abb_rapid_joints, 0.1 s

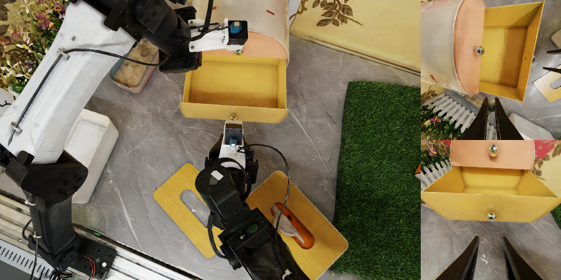R joints 56 105 60 12 35 18, 349 45 132, 86 27 -43, 31 -95 3, 40. L joints -16 122 140 -86 6 53, 446 163 249, 33 -20 -92, -89 -38 -24, 11. Camera 162 13 742, 27 12 -96, 37 -93 -1
T_ROB_R: MoveAbsJ [56.2,104.6,59.7,12.4,34.7,18.3], vmax, fine, tool0;
T_ROB_R: g_MoveTo 40.1;
T_ROB_L: MoveAbsJ [-15.9,122.5,140.1,-86.0,6.3,52.9], vmax, fine, tool0;
T_ROB_L: g_MoveTo 11.0;

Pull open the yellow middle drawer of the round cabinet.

T_ROB_R: MoveAbsJ [57.2,103.2,57.8,12.7,36.1,20.1], vmax, fine, tool0;
T_ROB_R: g_MoveTo 40.0;
T_ROB_L: MoveAbsJ [-18.1,124.3,139.0,-84.8,7.1,54.3], vmax, fine, tool0;
T_ROB_L: g_MoveTo 6.5;
